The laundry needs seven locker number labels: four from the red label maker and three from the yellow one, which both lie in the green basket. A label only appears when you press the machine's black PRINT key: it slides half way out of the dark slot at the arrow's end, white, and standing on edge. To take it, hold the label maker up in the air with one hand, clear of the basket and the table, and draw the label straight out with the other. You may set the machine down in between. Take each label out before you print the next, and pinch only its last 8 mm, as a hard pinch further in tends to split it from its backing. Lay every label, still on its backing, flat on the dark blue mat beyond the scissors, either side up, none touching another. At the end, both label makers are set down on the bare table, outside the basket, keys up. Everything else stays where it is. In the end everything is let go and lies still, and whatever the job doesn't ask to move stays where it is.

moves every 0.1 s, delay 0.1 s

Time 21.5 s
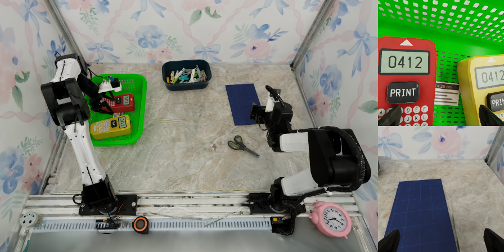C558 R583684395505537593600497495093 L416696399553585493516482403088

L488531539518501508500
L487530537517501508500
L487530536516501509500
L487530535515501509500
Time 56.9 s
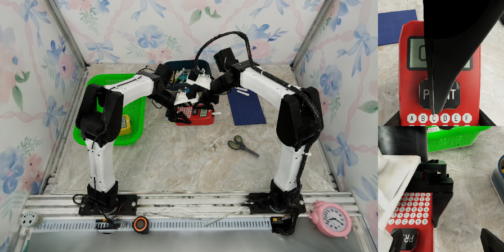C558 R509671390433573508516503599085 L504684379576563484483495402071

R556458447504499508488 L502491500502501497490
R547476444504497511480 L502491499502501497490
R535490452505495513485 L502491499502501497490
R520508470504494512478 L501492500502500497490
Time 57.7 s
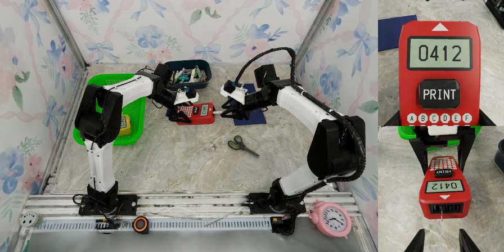C558 R532668373422561511518506598032 L504681378578560485482498402071

R496496500506497502500
R498497497504497501500
R499498496503498501500 L499502500
R499499495502498501500
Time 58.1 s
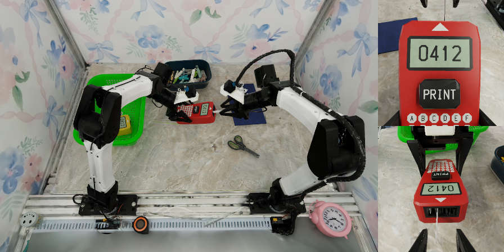C558 R531668374421560512518503598031 L504681378579560485482499402071

R499499495502498500500
R499498496
R500497497
R500497497
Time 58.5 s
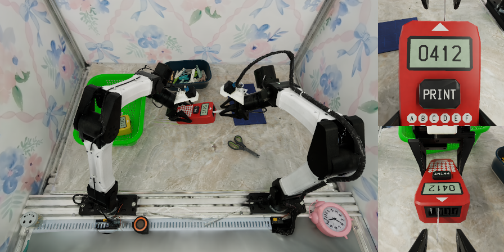C558 R531668373420559512516502599031 L504681378579560485483498402071

R500497497
R500498498
hold
hold
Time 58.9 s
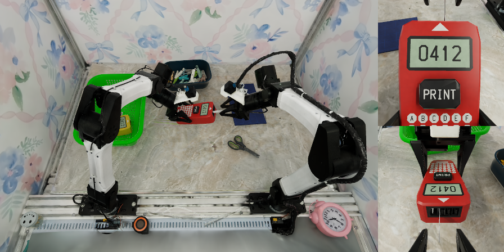C558 R531667373420559513516500599031 L504681378579560485483498402071

hold
R500501499499500500470
R500501499499500500470
R500500499499500500490
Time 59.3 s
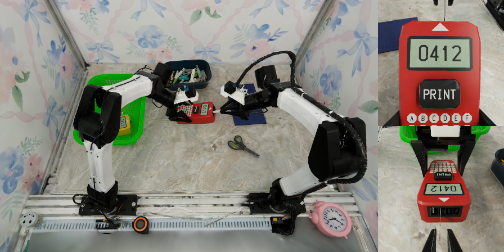C558 R531667373420559512516501599000 L504681378579560485483498402071

R500500500
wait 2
R501499500
R503499499
R508497499
R512495498
R518491495
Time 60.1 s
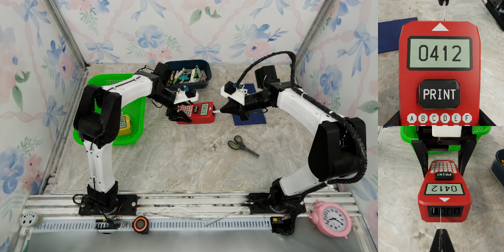C558 R531667372420559512515500599000 L504681378579560485482498402071

R525488495 L499502501
R533485495 L498502503
R537482495 L497502503
R538493508506501498500 L498502502
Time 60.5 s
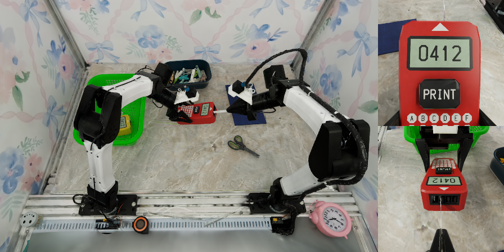C558 R541664372420559513517502599000 L504681379579559485483498402071

R536504520510500497500
R534520537514500496500 L502502498
R532530551517501496500 L502501498
R532535561521502495500 L502501498
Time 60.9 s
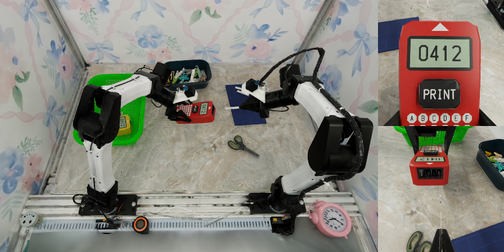C558 R552669379422559519519493598000 L504681379579560486484498401071

R534534566524502494500
R535534568525503494500
R536534569525504493500
R537532571526504493500
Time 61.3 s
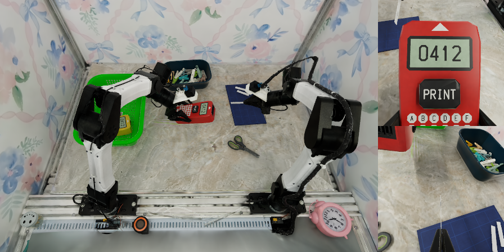C558 R561682396425558532522476595000 L504681379579560486484499401071

R537530573527504493500
R537529572528505492500
R536529568527505492500
R527529551521504494500
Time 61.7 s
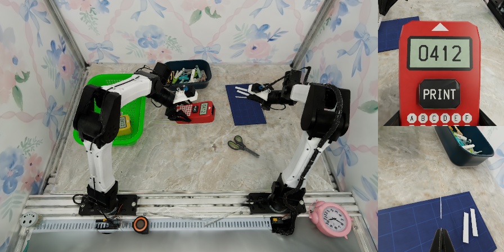C558 R569693412428554544524460588000 L504681379579560486484499401071

R520530538515503495500
R514522524511502496500
R510514517508502497500
R509506514506502498500
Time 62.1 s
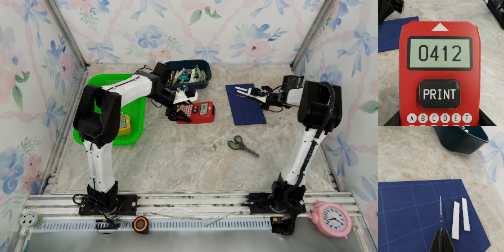C558 R573703420430551551524449583000 L504681379579560486483498401071

R509503511504502498500
R508505508502502498500
R508506507
R508506507
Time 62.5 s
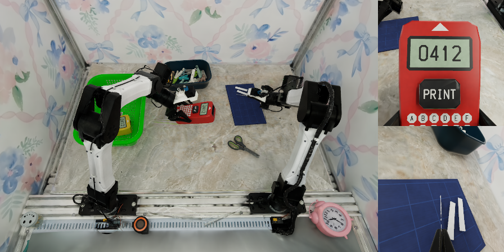C558 R573702422431549552523446581000 L504681379579560486483498401071

R508506507
R507505506
R505503505
R503501503
